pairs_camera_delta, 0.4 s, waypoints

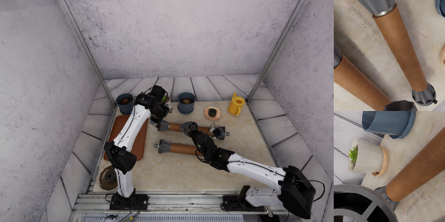R 166 132 829, -18 -41 90, 46 77 44, 25. L -9 45 827, 35 36 86, 53 -84 14, 87. Camera 924, -5 -65 -76

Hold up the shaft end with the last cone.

R: position x=+97 y=+36 z=-31 rotation rx=-25.0 ry=+6.0 rz=-6.9 grip=-25 | L: position x=+49 y=+40 z=+22 rotation rx=+11.7 ry=+15.9 rz=+24.0 grip=+1
